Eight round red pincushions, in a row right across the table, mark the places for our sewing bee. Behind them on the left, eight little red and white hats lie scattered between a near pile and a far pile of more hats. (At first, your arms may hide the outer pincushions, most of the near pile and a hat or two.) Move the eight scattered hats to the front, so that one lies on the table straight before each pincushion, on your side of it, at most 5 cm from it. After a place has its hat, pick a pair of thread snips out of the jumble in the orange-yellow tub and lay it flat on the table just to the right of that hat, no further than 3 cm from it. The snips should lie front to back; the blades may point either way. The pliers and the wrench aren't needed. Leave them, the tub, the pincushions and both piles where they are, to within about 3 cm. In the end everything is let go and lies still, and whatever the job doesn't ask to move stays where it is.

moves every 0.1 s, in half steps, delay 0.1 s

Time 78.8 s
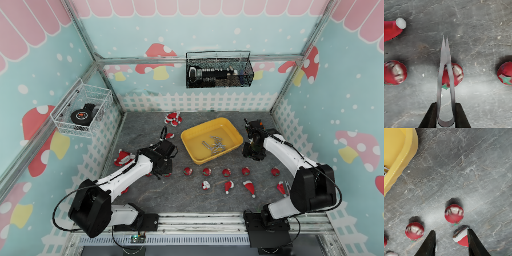C551 R573692353507599516591500459036 L459700336499596527600500504020

R429496552510536501500 L438498466513506491500
R429496550510534501500 L440500464511508491500
R431496550508534500500 L442500463511510491500
R433496548508532500500 L442500461510512493500
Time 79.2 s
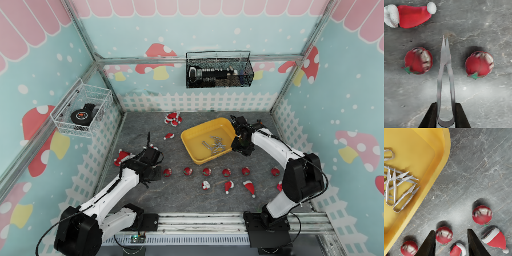C551 R561691360506598519586504450036 L448702330500595531600498507020

R433498548508532500500 L441504457508512494500
R435506544506532498500 L441506453508514496500
R437512544504530498500 L443510451506516496500
R439526544504528498500 L447512453508518496500
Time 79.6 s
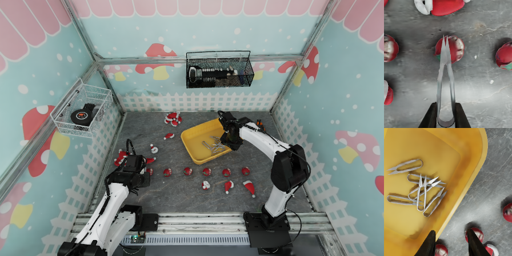C551 R546690370506597523579510439036 L433704323499594535599497511020

R445536543504528496500 L451516455506522496500
R454552541504526496500 L457524456508524496500
R464562540504526496500 L464526464510528495500
R480552529504520496500 L485518481512530495500
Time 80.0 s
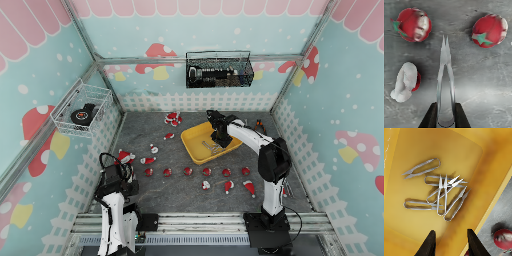C551 R537696376508597523572510431036 L421709314498594534599496516020

R490548527506516496500 L496516496514532497500
R494544526508514498500 L502520506516530497500
R495544524508512498500 L496524504516522497500
R497544518506510496500 L495512510516516499500
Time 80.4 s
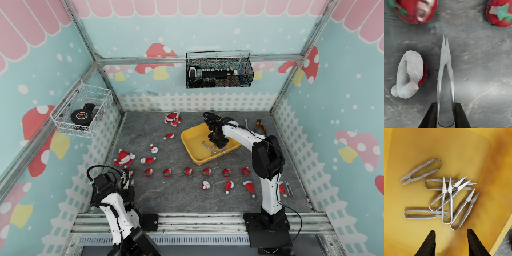C551 R536701379508597525567513427036 L419714310503594534599494509020

R503546510502508494500 L497506520516516501500
R506546506500506492500 L501506524516514503500
R508546504500504492500 L503510520516510501500
R510548501498504492500 L503508520516508501500
